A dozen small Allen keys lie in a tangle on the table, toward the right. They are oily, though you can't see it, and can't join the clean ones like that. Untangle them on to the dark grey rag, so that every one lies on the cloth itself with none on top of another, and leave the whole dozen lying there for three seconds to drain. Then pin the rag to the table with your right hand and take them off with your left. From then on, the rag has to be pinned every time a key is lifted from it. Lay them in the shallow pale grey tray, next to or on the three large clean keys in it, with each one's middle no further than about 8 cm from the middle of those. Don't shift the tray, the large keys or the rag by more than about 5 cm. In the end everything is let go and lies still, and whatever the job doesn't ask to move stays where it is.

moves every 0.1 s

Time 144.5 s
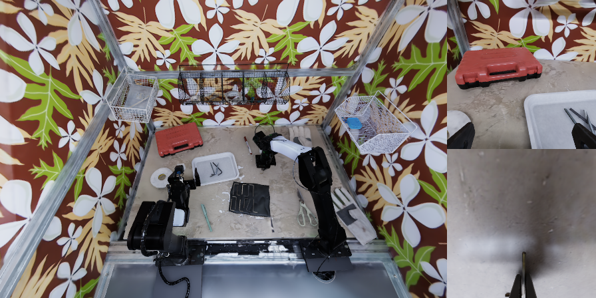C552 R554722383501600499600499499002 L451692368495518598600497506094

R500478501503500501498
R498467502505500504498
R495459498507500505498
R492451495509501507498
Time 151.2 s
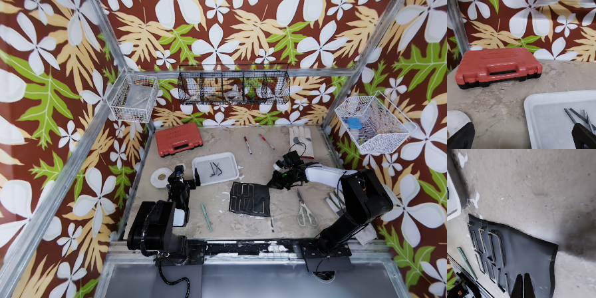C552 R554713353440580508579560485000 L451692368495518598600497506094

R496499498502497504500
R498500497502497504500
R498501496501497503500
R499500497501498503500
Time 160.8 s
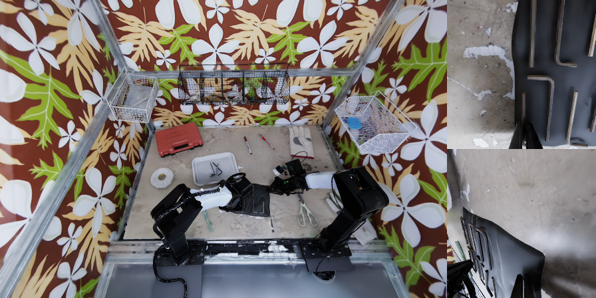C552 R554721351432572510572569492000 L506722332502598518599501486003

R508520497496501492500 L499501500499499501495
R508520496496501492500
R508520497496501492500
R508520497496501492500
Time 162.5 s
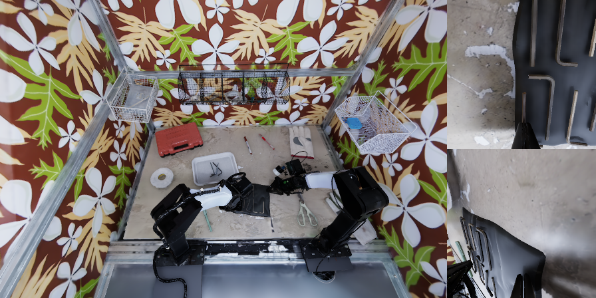C552 R554721351432573510572569491000 L506720332502598518599501486002

R508520497497501492500 L503457516510499491499
R508520497496501492500 L505454528510498491499
R509520497496501492500 L505463545509496494499
R509520497497501492500 L505470557507495496499
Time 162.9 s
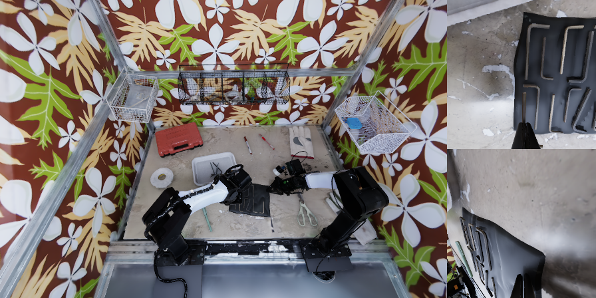C552 R554721351432573510572569491000 L507710339508597525599495491002

R508520497497501492500 L500482566505495499499
R508520497496501492500 L495491568502496501499
R508520497496501492500 L489493571502496501499
R509520497496501492500 L485490573502497501499
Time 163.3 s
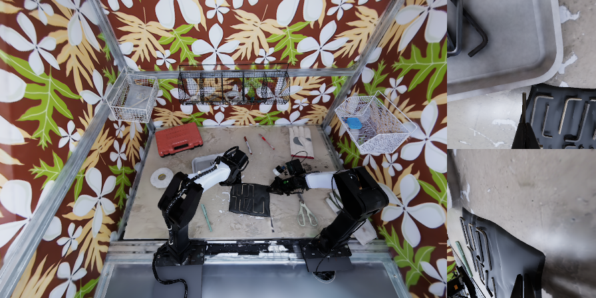C552 R554721351432573510572569491000 L505710361504597525600496500002

R508520497497501492500 L482493570502498501499
R508520497497501492500 L479497565501498501499
R508520497496501492500 L479505552499499502499
R509520497496501492500 L480509542498500502499
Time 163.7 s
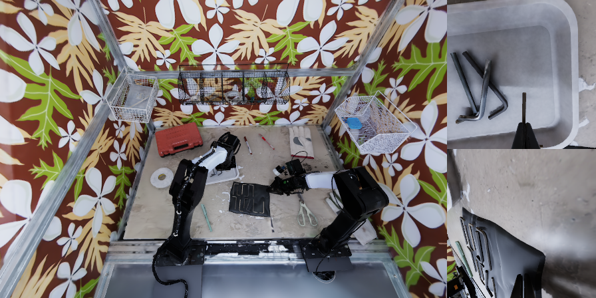C552 R554721351432573510572569491000 L499713382501597524600498506002

R509520497496501492500 L487507526498501501499
R508520497496501492500 L493503515
R508520496497501492500 L498496508
R508520496496501492500 L500491508502502499499
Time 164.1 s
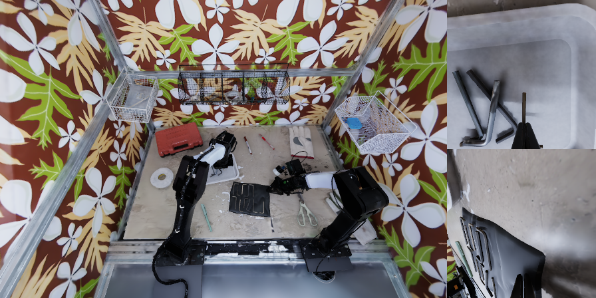C552 R554721351432573510572569491000 L496717385499598520600499507002

R509520497496501492500 L501490508503502499499
R509520497496501492500 L501490508503502499499
R508520497497501492500 L500490507503502500499
R508520496497501492500 L500490508503502500499
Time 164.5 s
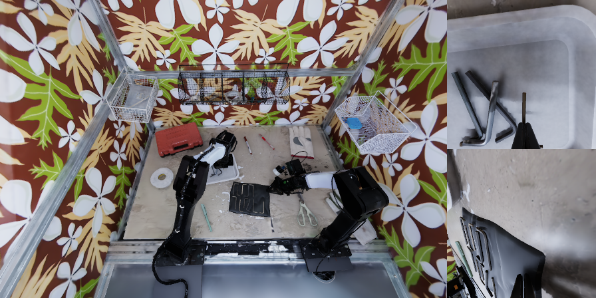C552 R554721351432573510572569491000 L497717386500598520600499506002

R508520496496501492500 L500491507503501500499
R509520497496501492500 L499494505
R509520497497501492500 L498497502
R509520497497501492500 L498497502
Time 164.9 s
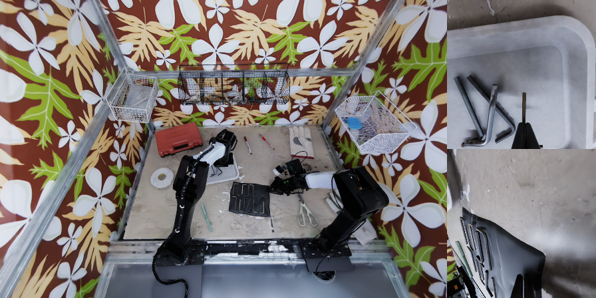C552 R554721351432573510572569491000 L497716387500598521600499505002

R508520496496501492500 L499497502
R508520496496501492500 L499497502
R508520496496501492500 L500497501
R509520497497501492500 L500498501
R509520497496501492500 L500498501
R509520497496501492500 L500498501
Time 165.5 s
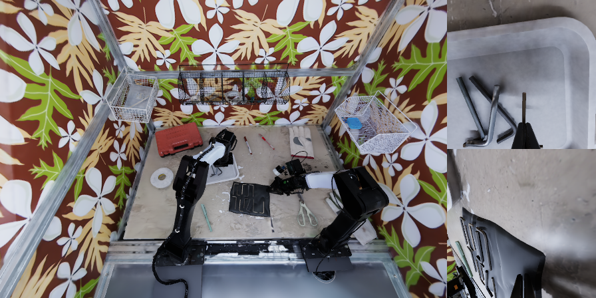C552 R554721351432573510572569491000 L497715387500598522600499505002

R508520496496501492500 L500498501
R508520496496501492500 L501498501
R508520496496501492500 L501498501
R509520497496501492500 L501498501
R508520497497501492500 L501498501
R508520496496501492500 L501498501
R508520496496501492500 L501498501
R509520497496501492500 L501498501
R509520497496501492500
R508520497496501492500
R508520496496501492500
R508520496496501492500 L501506499
R509520497496501492500 L501511499498500500499
R509520497496501492500 L500519498497500501499
R508520497496501492500 L499526496495500502499
R508520496496501492500 L500529495494500502499
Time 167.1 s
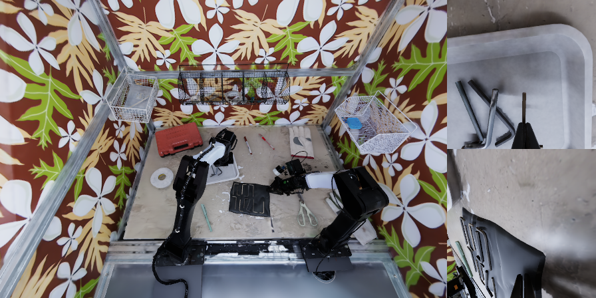C552 R554721351432573510572569491000 L497716388500597523600499505002

R508520496496501492500 L499532494494500502499
R509520497496501492500 L499526495495500502514
R509520496496501492500 L499520496496500501508
R508520496496501492500 L499518495496500501506
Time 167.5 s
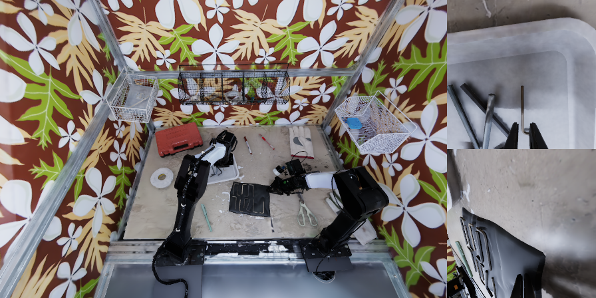C552 R554721351432573510572569491000 L497719388500598522600499505011

R508520496496501492500 L498518494495500501500
R508520496496501492500 L498518494495500501500
R509520497496501492500 L499518493495500501500
R508520497496501492500 L499516494496500501500
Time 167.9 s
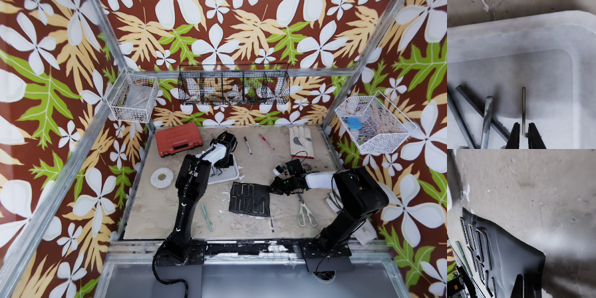C552 R554721351432573510572569491000 L497721388499598520600500505009

R508520496497501492500 L499504495
R508520496496501492500 L500493497500500499500
R509520497496501492500 L500478498503500498500
R509520497496501492500 L501466499505500498500
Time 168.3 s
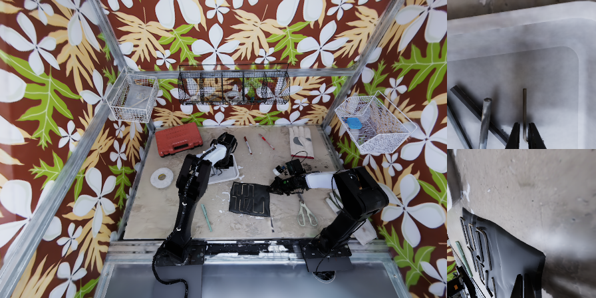C552 R554721351432573510572569491000 L497722387498598519600501505009

R508520497496501492500 L504455495507501497500
R508520496496501492500 L507446491509502496500
R508520496496501492500 L513452479509503496500
R509520496496501492500 L520463468507505496500
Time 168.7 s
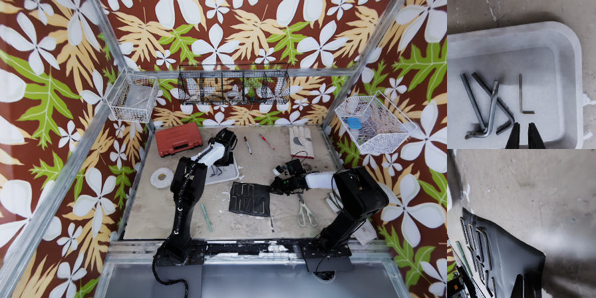C552 R554721351432573510572569491000 L498711385502597525600497503009

R509520496496501492500 L525478457505507497506
R509520496496501492500 L527485454504508498506
R508520496496501492500 L523489454504508498500
R508520496496501492500 L521489457504507498500
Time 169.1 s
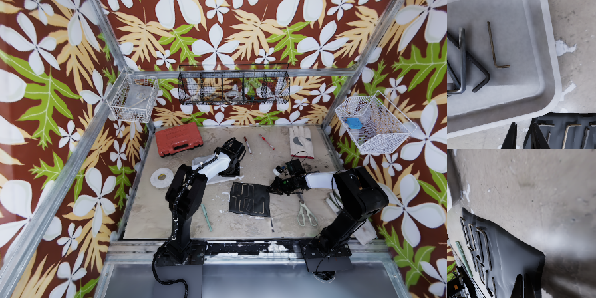C552 R554721351432573510572569491000 L506710368505597524600496493015

R508520496496501492500 L516494462503506499500
R509520496496501492500 L512498467502505499500
R509520497496501492500 L507501478502503500500
R508520497496501492500 L503501486
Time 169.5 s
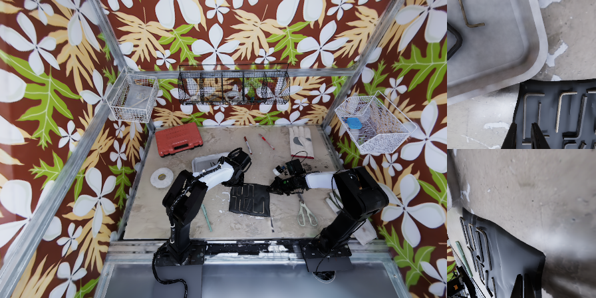C552 R554721351432573510572569491000 L510713357506598521599497487015

R508520496496501492500 L502495495503500499500
R508520496496501492500 L501491500504500499500
R509520497496501492500 L501489501504500499500
R509520497496501492500 L501489501504500499500
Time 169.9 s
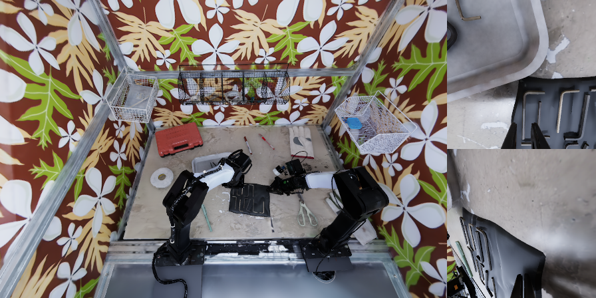C552 R554721351432573510572569491000 L510714356505598521599497487015

R508520496496501492500 L501489501504500499500
R508520496496501492500 L501489501503500499500
R508520496496501492500 L500490500503500499500
R509520497496501492500 L499493500
